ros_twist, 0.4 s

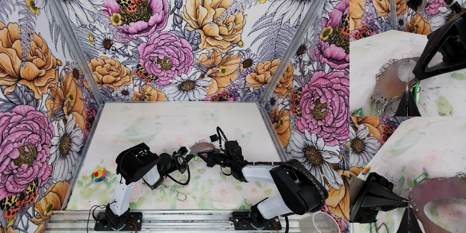R 283 -74 88, 44 81 -40, 59 -59 -55, 1. L 284 -32 66, 50 -85 -16, -86 -51 1, 2. Camera -138 58 886, 65 0 -76, 0 -100 0

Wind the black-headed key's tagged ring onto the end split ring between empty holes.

right_twist: {linear: {x: 0.000, y: 0.000, z: 0.000}, angular: {x: 0.00, y: 0.00, z: 0.00}}
right_gripper: {position: 0.000}
left_twist: {linear: {x: -0.001, y: 0.000, z: 0.000}, angular: {x: 0.00, y: 0.00, z: 0.00}}
left_gripper: {position: 0.000}
